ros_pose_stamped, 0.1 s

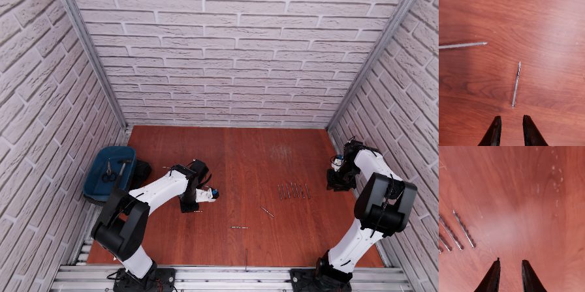R 327 -432 76, -1 1 -100, -27 -96 0, 22. L 249 170 55, 2 3 -100, -98 -22 -3, 23. Camera -106 74 887, 63 -2 -78, 0 -100 3
right_pose: {position: {x: 0.3267, y: -0.4317, z: 0.0760}, orientation: {x: -0.990, y: 0.138, z: 0.008, w: 0.003}}
right_gripper: {position: 0.0221}
left_pose: {position: {x: 0.2491, y: 0.1702, z: 0.0549}, orientation: {x: -0.780, y: 0.625, z: 0.000, w: 0.019}}
left_gripper: {position: 0.0231}

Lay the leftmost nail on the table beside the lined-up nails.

right_pose: {position: {x: 0.3265, y: -0.4316, z: 0.0760}, orientation: {x: -0.990, y: 0.137, z: 0.008, w: 0.003}}
right_gripper: {position: 0.0219}
left_pose: {position: {x: 0.2455, y: 0.1644, z: 0.0424}, orientation: {x: -0.755, y: 0.656, z: 0.005, w: 0.004}}
left_gripper: {position: 0.0220}
